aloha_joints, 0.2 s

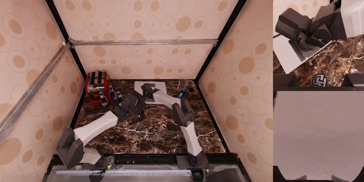R joints 33 132 105 -33 21 30, 467 -49 27, 59 -4 -80, -6 -100 1, 53. L joints -42 80 58 -10 1 0, 300 28 175, 62 -59 -52, -68 -73 0, 27. Camera -125 62 876, 64 -1 -77, -1 -100 0
[-0.741, 1.395, 1.018, -0.173, 0.013, 0.006, 0.37, 0.576, 2.300, 1.831, -0.568, 0.364, 0.529, 0.71]

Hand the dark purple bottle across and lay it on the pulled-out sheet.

[-0.743, 1.387, 1.018, -0.166, 0.011, 0.005, 0.23, 0.575, 2.310, 1.823, -0.576, 0.355, 0.528, 0.71]
